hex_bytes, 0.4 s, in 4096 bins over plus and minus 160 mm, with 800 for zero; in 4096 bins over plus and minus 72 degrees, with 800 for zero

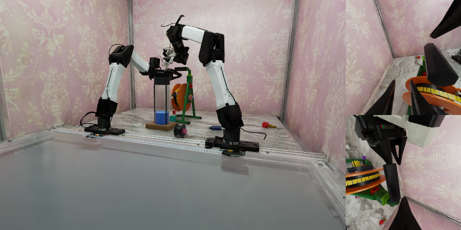R 69 -79 1234, 28 54 79, 35 -82 44, 0. L 41 -8 1322, 97 7 -21, -22 21 -95, 29. Camera 273, 0 19 98, 100 0 0

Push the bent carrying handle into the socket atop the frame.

7C776A8848017E67E9FEF800800800800800800B13
